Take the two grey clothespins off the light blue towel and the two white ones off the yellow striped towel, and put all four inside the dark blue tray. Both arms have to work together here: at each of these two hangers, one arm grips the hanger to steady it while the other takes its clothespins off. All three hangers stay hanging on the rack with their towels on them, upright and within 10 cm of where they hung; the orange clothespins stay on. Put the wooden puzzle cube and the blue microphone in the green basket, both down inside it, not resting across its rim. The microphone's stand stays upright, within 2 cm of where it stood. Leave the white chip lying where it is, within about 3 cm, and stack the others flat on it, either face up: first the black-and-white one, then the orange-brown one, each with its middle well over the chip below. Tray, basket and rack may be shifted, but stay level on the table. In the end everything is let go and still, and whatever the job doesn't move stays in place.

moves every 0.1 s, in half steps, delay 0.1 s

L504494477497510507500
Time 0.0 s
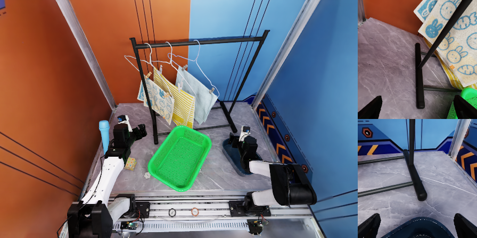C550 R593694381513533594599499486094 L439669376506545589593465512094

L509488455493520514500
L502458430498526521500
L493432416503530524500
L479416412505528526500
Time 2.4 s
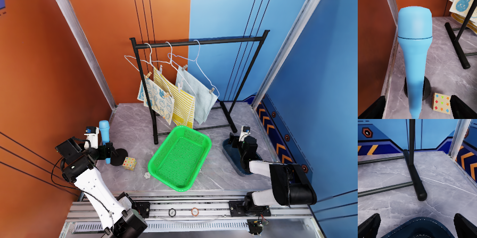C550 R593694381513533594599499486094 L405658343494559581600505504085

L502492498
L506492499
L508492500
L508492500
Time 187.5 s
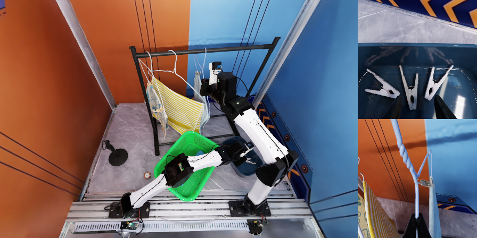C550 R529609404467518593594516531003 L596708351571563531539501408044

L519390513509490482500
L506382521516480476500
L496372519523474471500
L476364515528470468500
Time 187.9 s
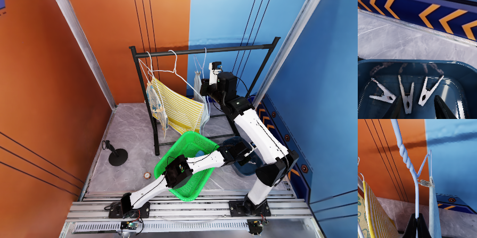C550 R529609404467518593594516531003 L598701351572559537543504410044

L468340514533468461500
L484346513527476462500
L474340522530474457500
L460346524531472459500
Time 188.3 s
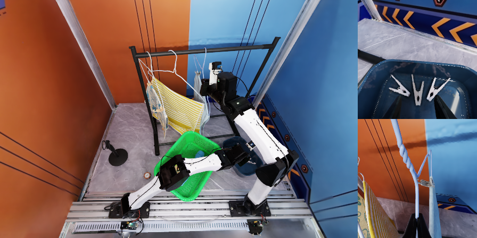C550 R529609404467518593594516531003 L593691351571548551553511416044

L431358522533468461500
L425346523537466458500
L449360518529474462500
L446356517531474459500
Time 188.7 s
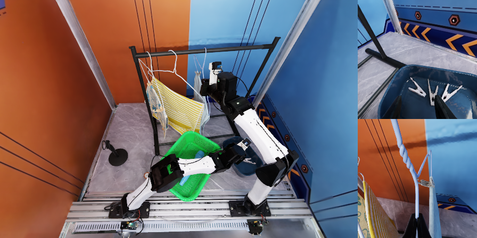C550 R529609404467518593594516531003 L583682354567534566565516426044

L435360513531474461500
L410368510531470463496
L402358511533468461500
L431370510527476462500
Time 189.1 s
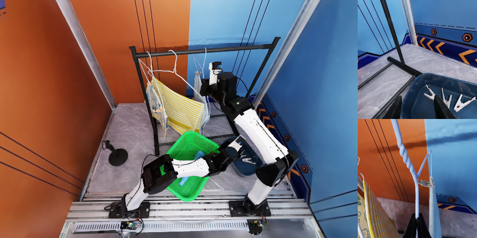C550 R529609404467518593594516531003 L574672355561519577575518436042

L426372507527474462500
L417378504527472462500
L398384502528468464500
L390376501529466462500
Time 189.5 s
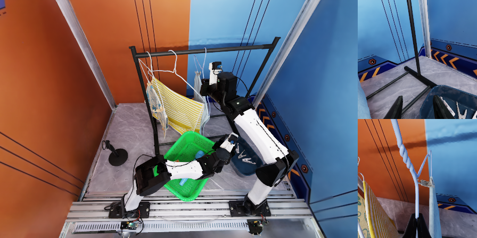C550 R529609404467518593594516531003 L563662356552503586584516449041

L386368500529466460495
L382370499529466460495
L394384499524470465500
L410402498520474469500
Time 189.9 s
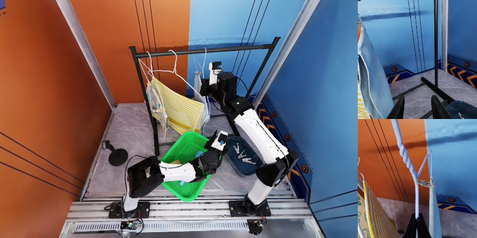C550 R529609404467518593594516531003 L548651356536486592593511465036

L430420496515480475500
L440434496512484479500
L451444498509488484500
L456448496507492486500
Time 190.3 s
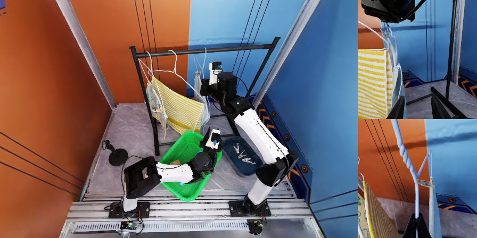C550 R529609404467518593594516531003 L540644356525478594597505475036

L461450498507494486500
L463454499508494488500
L465456501506494489500
L465458501506494491500
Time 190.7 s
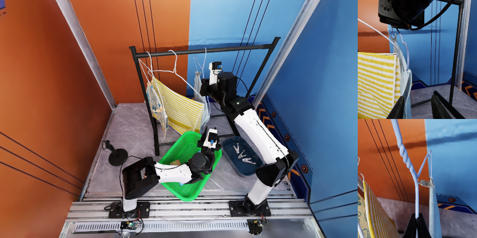C550 R529609404467518593594516531003 L536641356521475594598502478036

L467460500506496491500
L472462502506496491500
L478466502504498491500
L482468502505498493500
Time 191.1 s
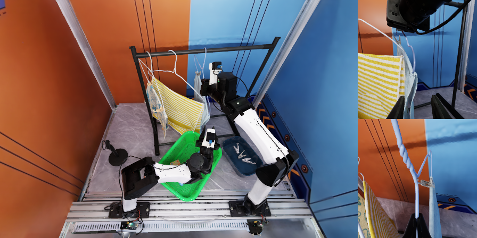C550 R529609404467518593594516531003 L534640356519473594598501481036

L484470501503500493500
L484470501503500493500
L486474501
L494484501
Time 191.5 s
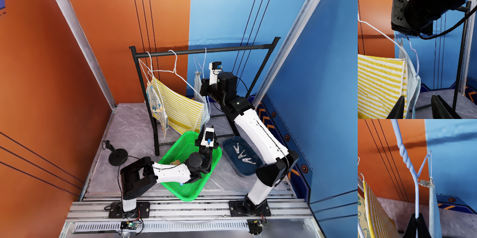C550 R529609404467518593594516531003 L532637356517472594598498482036

L502496500
L506504499
L506504499
L506504499
L506504501
L506504501
L506502499
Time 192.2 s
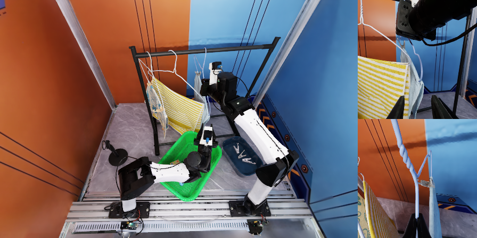C550 R529609404467518593594516531003 L531635356517471594598497482036

L504502499
hold
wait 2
R500502502498500500506 L511496522501498504500
L521490545499496506500
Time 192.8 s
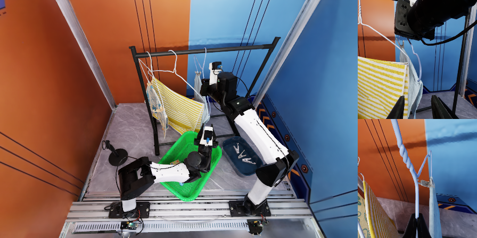C550 R529609404467518593594516531003 L532635356518471594598498481036

L525478566499492504500
L529478574500492502500
L524490560499496504500
L521500545
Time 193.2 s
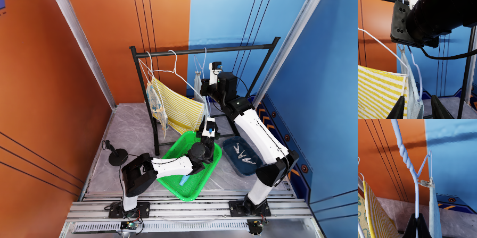C550 R529609404467518593594516531003 L534630365513470595599497485036

L517502535497500505495
L514498532498500500495
L511500524
L507506517
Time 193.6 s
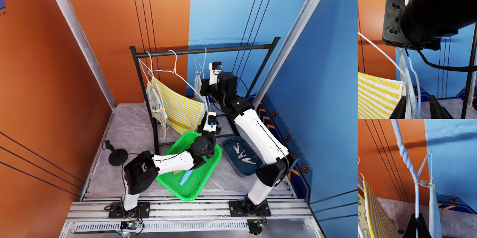C550 R529609404467518593594516531003 L535629370513471595599498485032

L508508511500498502495
L508506509500498502495
L507504507500498500491
L505502507500498500491
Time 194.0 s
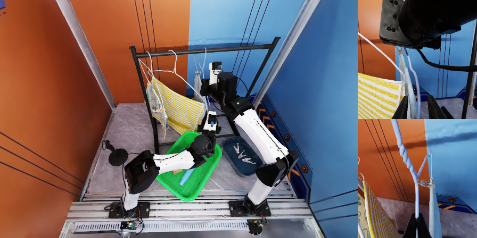C550 R529609404467518593594516531003 L535630371514472595599499485026

L503500505500498500491
L501502504500498500491
L498502502500498500492
L498502502500498500494
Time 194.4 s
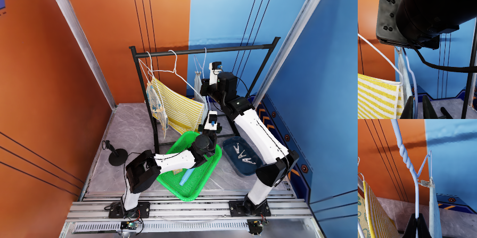C550 R529609404467518593594516530003 L536630372514471595599499485012

L498500500500500500495
L500500500500500500495
hold
hold
